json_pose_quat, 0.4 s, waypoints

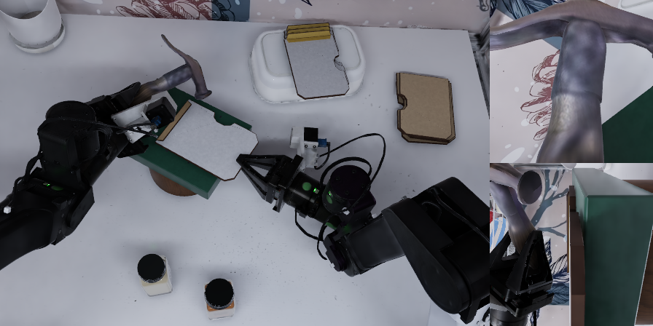R 350 -21 126, 49 87 -2, -1 -1 -100, 5. L 433 152 185, 90 -35 -26, -42 -51 -75, 31. Camera -12 4 833, 45 -3 -89, 1 -100 4
{"right": {"position": [0.350, -0.021, 0.126], "rotation": [0.679, -0.690, 0.180, -0.177], "gripper": 0.005}, "left": {"position": [0.433, 0.152, 0.185], "rotation": [0.155, -0.641, 0.470, -0.587], "gripper": 0.031}}

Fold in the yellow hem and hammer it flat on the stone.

{"right": {"rotation": [0.679, -0.689, 0.181, -0.178], "gripper": 0.000}, "left": {"position": [0.433, 0.167, 0.208], "rotation": [0.220, -0.478, 0.511, -0.680], "gripper": 0.001}}
